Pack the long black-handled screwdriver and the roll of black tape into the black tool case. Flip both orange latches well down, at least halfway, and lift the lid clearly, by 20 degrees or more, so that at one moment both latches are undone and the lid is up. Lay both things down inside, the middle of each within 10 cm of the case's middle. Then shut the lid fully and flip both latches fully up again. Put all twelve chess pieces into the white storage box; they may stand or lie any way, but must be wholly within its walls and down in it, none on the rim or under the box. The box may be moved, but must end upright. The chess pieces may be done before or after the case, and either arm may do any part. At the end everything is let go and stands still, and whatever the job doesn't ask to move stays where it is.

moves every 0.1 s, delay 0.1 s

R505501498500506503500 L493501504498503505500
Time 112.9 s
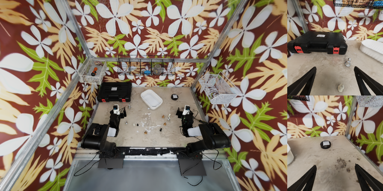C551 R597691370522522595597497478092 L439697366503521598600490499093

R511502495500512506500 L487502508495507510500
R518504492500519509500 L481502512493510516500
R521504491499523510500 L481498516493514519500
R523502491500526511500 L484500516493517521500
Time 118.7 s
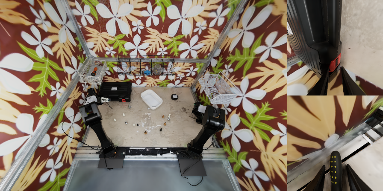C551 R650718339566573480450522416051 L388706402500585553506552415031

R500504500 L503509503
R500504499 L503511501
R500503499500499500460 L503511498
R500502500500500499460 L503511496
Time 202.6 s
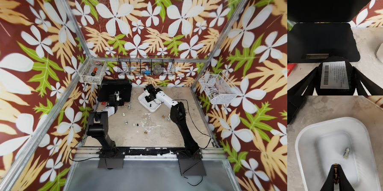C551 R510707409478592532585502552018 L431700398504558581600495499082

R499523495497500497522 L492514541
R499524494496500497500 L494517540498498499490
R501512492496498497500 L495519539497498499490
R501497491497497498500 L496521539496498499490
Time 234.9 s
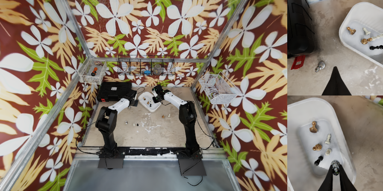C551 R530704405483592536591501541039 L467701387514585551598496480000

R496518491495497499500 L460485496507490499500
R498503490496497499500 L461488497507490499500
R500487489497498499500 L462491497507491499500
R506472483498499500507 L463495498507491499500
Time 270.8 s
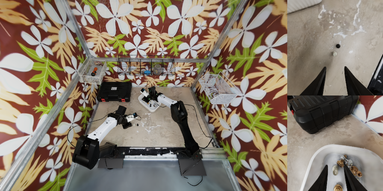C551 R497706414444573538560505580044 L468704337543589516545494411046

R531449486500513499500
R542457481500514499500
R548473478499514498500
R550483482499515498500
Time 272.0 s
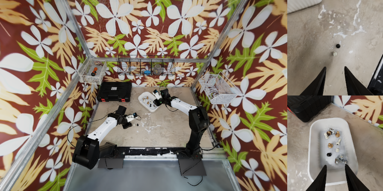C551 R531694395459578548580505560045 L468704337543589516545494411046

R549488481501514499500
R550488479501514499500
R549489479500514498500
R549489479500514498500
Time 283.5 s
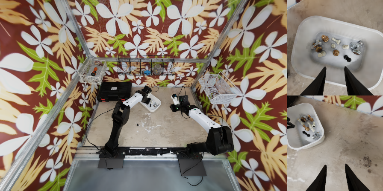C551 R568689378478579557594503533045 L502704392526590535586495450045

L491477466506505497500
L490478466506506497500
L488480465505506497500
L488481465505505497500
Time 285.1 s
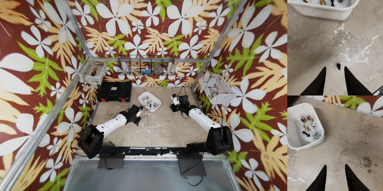C551 R568689378478579557594503533045 L482702345530589534581495441045

L491501476500503500500
L493499480
L493498484
L493500485
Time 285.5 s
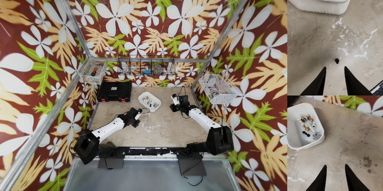C551 R568689378478579557594503533045 L480703339531589534579495440045

L493500487
L494500487
L494500487499502500500
L494499487
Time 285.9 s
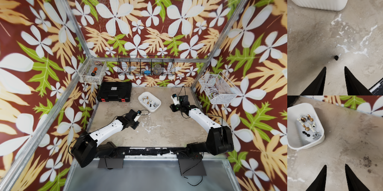C551 R568689378478579557594503533045 L478704336531589534579495439045

L495499488
L496499490
L498499492
L498498494
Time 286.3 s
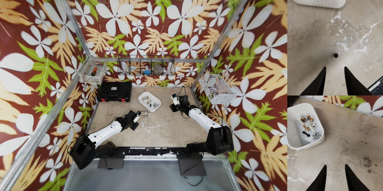C551 R568689378478579557594503533045 L478705335531589534579495439045

L498498494
L498498494
L498498494
L498498495
L499499496
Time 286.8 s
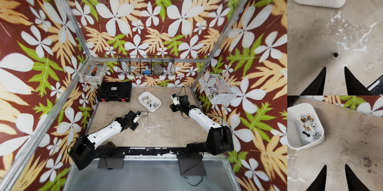C551 R568689378478579557594503533045 L477704335531589534579495439045

L500500497
L500501498
hold
hold
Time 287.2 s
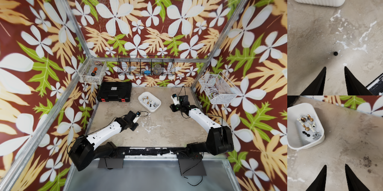C551 R568689378478579557594503533045 L477704334531589533579495439045

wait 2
L504508505
L508516509
L512525513
L515529517
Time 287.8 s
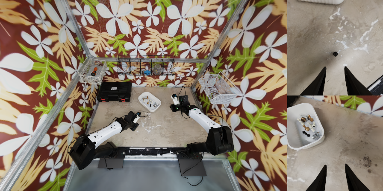C551 R568689378478579557594503533045 L478709334530590531579495439045

L516527519503500498500
L517524521504499497500
L515519520505499497500
L514515518505499497500
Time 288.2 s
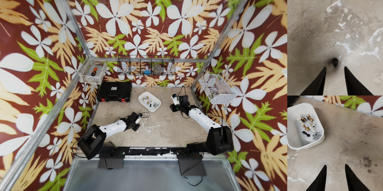C551 R568689378478579557594503533045 L481718338529591530579495438045

L510508514504499497460
L507503511504499498460
L504500508503499499476
L502501506502499499486
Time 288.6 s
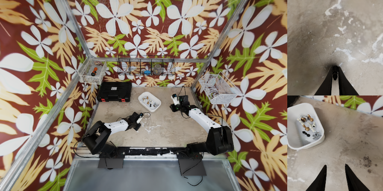C551 R568689378478579557594503533045 L483720340532589532578495438016

L501502505501499500486
L501502504501499500486
L500502503
L500501503
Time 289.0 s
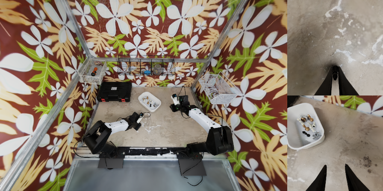C551 R568689378478579557594503533045 L483720340532589532578495438016

L500489503
L500479503
L500464503
L500450505
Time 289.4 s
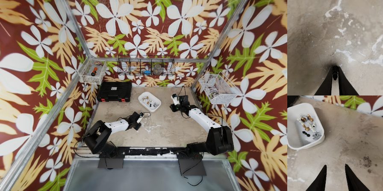C551 R568689378478579557594503533045 L483717341531589532578495438016

L499452503
L497463499
L494481494497500503490
L493491494497500503490
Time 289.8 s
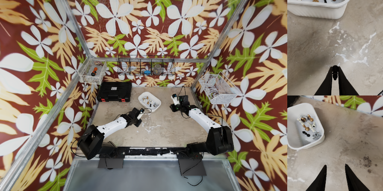C551 R568689378478579557594503533045 L485705343533588534578495438016

L495493496
L497492499
L499491500
L499490501
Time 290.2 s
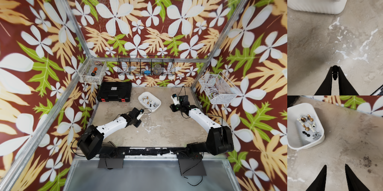C551 R568689378478579557594503533045 L484706341531590532578495438016

L500490502
L501492502
L500497502
hold
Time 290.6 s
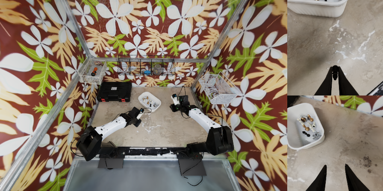C551 R568689378478579557594503533045 L484703342532589533578495438016

hold
hold
L505493510
L510486520500499499490
L517482530501498499490
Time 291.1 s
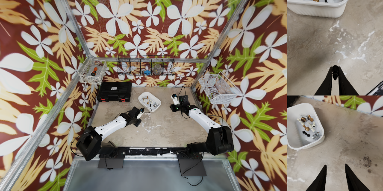C551 R568689378478579557594503533045 L486699346533588535579495438016

L519486533
L519494533499498500490
L519499534
L519503535
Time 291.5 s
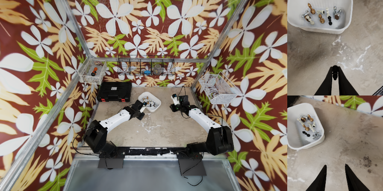C551 R568689378478579557594503533045 L492695356533587537580495440016

L520505536498498500490
L521506537
L521507536499498500490
L522507537
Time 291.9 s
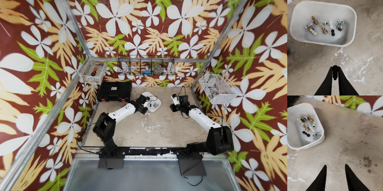C551 R568689378478579557594503533045 L499694369533587538581496441016

L521508536499498500490
L521509537
L520511536499498500490
L520514536498498500490
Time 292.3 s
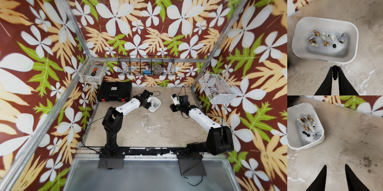C551 R568689378478579557594503533045 L508693384533585540581496442016

L519516536498497500490
L518524534497497500490
L516532531497497501490
L512544522496498501490
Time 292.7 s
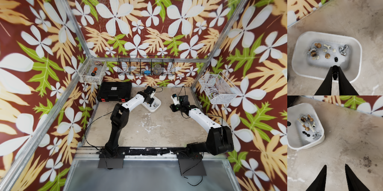C551 R568689378478579557594503533045 L514696394534584542582496442016

L509551516496498501490
L506551511497498500490
L507545512
L506530510
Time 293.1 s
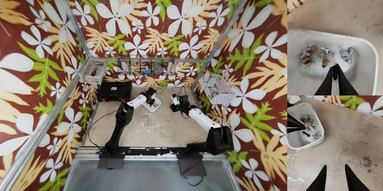C551 R568689378478579557594503533045 L516709398532586539582496443016

L504522506
L502517503499498499526
L501517501499498499526
L500518500498498500521
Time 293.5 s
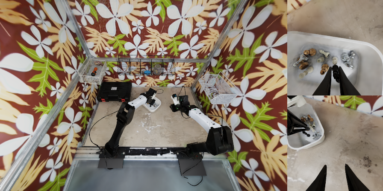C551 R568689378478579557594503533045 L517710399533585541582496443039

L499518500
L499518499
L498515498
L499508498
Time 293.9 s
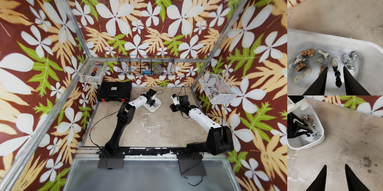C551 R568689378478579557594503533045 L517714399532586540583495444040

hold
L500497501
L499483500502499499500
L498470498503497499500
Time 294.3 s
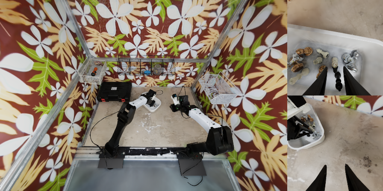C551 R568689378478579557594503533045 L517715399532586540583495445040

L496452496504495499500
L495434494506494498500
L485433491508494497500
L474440490510493496500
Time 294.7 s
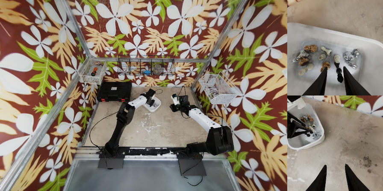C551 R568689378478579557594503533045 L514705397529585544586496450040

L465459486509493497500
L461474489508493497500
L459481494509493497490
L460480496510493496490
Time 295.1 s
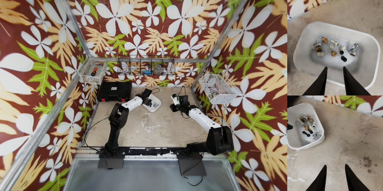C551 R568689378478579557594503533045 L502702392526584548589498455037

L463475496512493495494
L465471497513494494500
L465470497514494495500
L464472498513494495500
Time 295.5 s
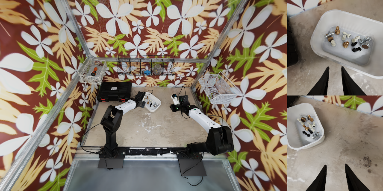C551 R568689378478579557594503533045 L488702387523581554593498463031

L464474497513494496500
L464476496513495496500
L464478495512495497500
L464478495512495497500
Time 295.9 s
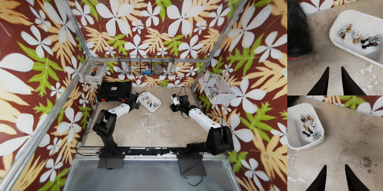C551 R568689378478579557594503533045 L474701383520576561596498472031

L464477495512496498500
L464478494512497498500
L465479494512497498500
L466480494512498498500
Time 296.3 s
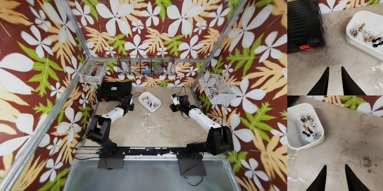C551 R568689378478579557594503533045 L460700379515572568598498481031

L467481494512498498500
L466481493512498498500
L467481493512499498500
L467481493511499498500
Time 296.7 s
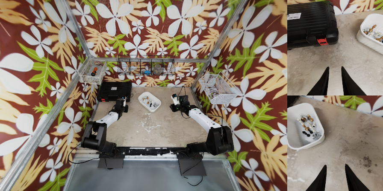C551 R568689378478579557594503533045 L446700375510567573599497489031

L468481494511499499500
L468482494511499499500
L468484493511500499500
L469484493511500500500
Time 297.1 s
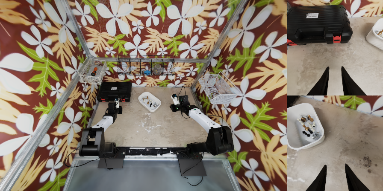C551 R568689378478579557594503533045 L432699371505563578600495497031

L482484496510502500500
L486483498510503501500
L488483499509504501500
L485484498509502501500
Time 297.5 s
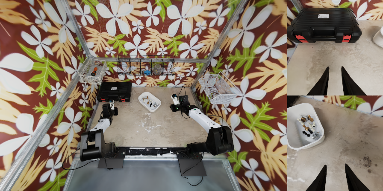C551 R568689378478579557594503533045 L424699369503559580600494501031

L489484499508503501500
L494484499508504501500
L495484500507504502500
L496485500507504502500
